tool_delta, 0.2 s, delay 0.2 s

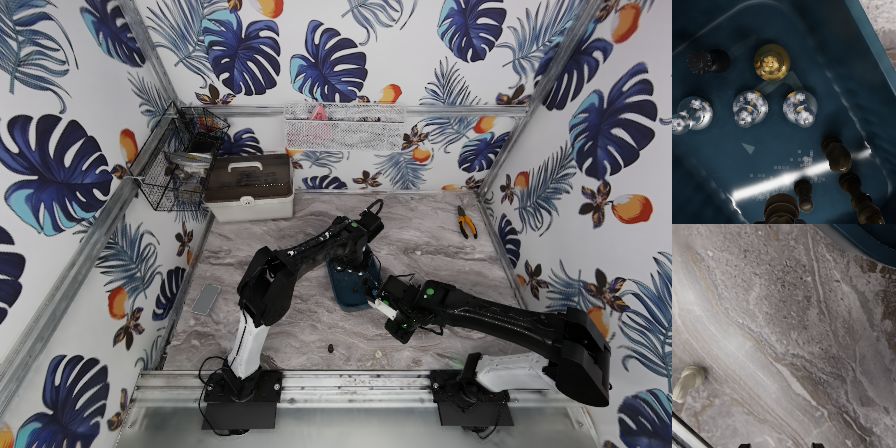R 170 795 264, -12 99 12, 63 -2 77, 27. L 59 784 450, 9 98 18, 94 -2 -33, 15. Camera 887, 0 78 62, 100 0 0

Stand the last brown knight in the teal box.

R488437508509504462501 L502502497504500494495
